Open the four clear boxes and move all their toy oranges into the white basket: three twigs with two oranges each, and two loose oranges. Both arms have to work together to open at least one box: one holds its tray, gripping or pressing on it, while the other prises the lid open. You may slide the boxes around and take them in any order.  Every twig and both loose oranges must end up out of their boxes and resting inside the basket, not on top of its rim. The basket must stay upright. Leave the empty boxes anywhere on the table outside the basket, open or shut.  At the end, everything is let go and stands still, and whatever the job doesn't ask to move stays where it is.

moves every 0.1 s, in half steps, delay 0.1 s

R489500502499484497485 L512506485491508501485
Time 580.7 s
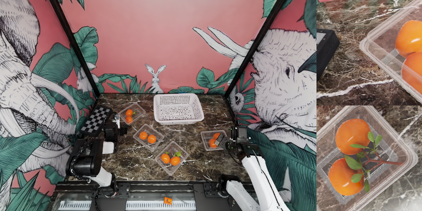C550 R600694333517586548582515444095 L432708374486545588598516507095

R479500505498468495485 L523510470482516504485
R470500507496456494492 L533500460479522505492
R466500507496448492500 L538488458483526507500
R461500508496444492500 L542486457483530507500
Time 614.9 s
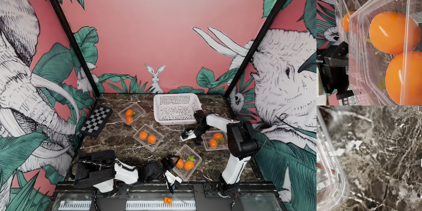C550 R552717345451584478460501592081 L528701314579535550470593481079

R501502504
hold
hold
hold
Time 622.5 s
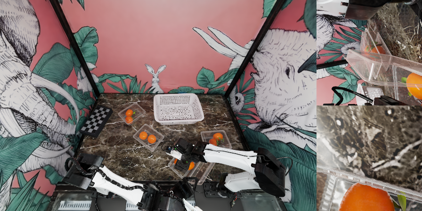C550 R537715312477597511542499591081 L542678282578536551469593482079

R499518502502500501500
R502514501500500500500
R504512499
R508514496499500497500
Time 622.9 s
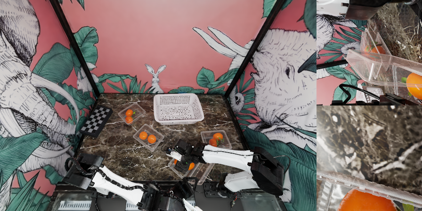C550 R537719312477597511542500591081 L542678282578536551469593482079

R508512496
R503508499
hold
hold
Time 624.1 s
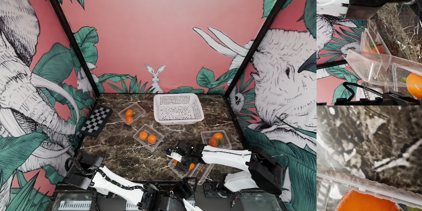C550 R538720312479597510542500591068 L542678282578536551469593482079

R500498500500500500493
R500498500500500500493
R499498502500500500493
R499498502500500500493
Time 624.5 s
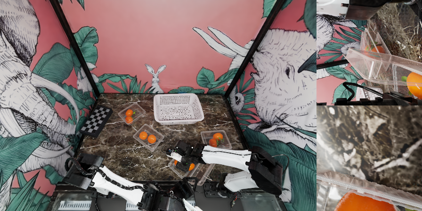C550 R538720312479597510542500591058 L542678282578536551469593482079

R499498502500500500493
R497498501500500500493
R497498501500500500493
R497498501500500500493
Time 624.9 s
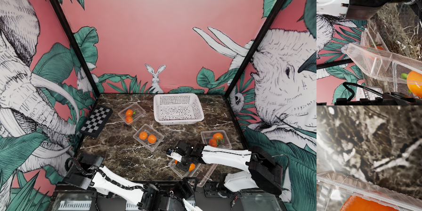C550 R538720312479597510542499591049 L542678282578536551469593482079

R497498501500500500493
R500500500500500500493
R500500500500500500493
R500500500500500500493
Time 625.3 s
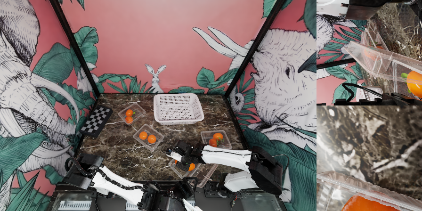C550 R538720312479597511542499591044 L542678282578536551469593482079

R500500500500500500495
R500500500500500500506
hold
hold
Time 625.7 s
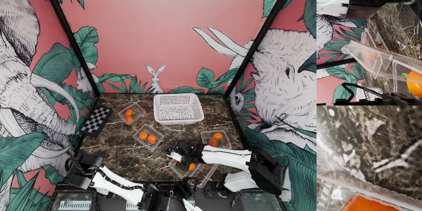C550 R538720312479597510542499591044 L542678282578536551469593482079

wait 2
R508492494498500495500
R518484489494500492500
R522464486495500490500
R522444486494500492500
R517420489498498495500
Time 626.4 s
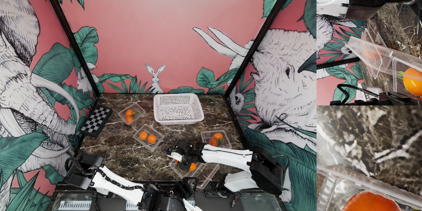C550 R540718311483598508542500591044 L542678282578536551469593482079

R515404493
R513400517499496496500
R512402544502496494500
R512422563502498494500
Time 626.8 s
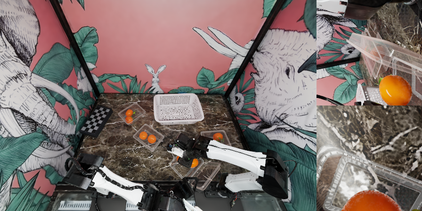C550 R539702313482598509542499591044 L542678282578536551469593482079

R513448566501498492500
R516466563499498489500
R513478543499496491500
R508478549500498494500
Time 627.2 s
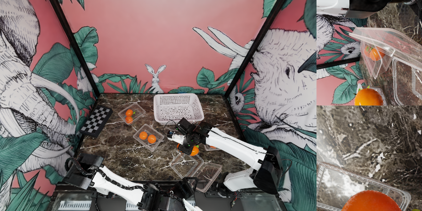C550 R539692326483598511544497590044 L542678282578536551469593482079

R510478558501500496500
R507474577501502496500
R506482555
R507484553501500496500
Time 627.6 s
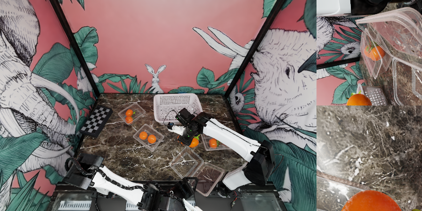C550 R540688337485598513546495589044 L542678282578536551469593482079

R510486558501502496500
R507482577
R508488558
R508492556501502496500
